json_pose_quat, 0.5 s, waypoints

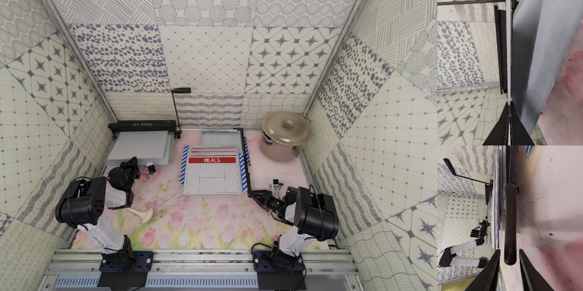R 266 -230 49, 55 79 -26, -1 -31 -95, 32. L 425 363 113, 98 8 -15, -16 1 -99, 3. Camera -121 -52 888, 64 -1 -77, 0 -100 1
{"right": {"position": [0.266, -0.230, 0.049], "rotation": [0.561, -0.776, 0.173, -0.231], "gripper": 0.032}, "left": {"position": [0.425, 0.363, 0.113], "rotation": [0.485, -0.553, 0.521, -0.433], "gripper": 0.003}}

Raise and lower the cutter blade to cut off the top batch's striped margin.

{"right": {"gripper": 0.031}, "left": {"position": [0.417, 0.359, 0.088], "rotation": [0.467, -0.559, 0.535, -0.428], "gripper": 0.000}}
